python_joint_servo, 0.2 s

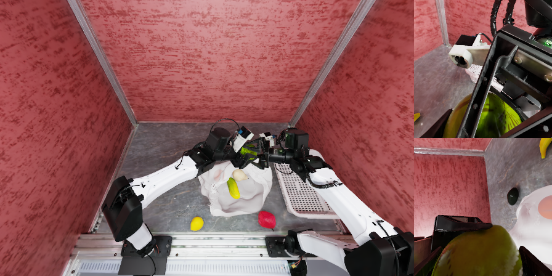R joints 9 72 58 -20 -56 60, 302 -112 276, 32 89 -32, -10 -30 -95, 82. L joints -47 97 79 -3 24 -2, 302 -121 281, 29 -90 -34, -91 -36 18, 68. Camera -51 57 799, 63 0 -77, 0 -100 1
right.servo_j([0.163, 1.248, 1.009, -0.355, -0.984, 1.053])
right.gripper.move(0.082)
left.servo_j([-0.818, 1.689, 1.376, -0.053, 0.413, -0.044])
left.gripper.move(0.068)

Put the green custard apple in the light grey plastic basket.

right.servo_j([0.162, 1.251, 1.012, -0.346, -0.981, 1.054])
right.gripper.move(0.076)
left.gripper.move(0.065)
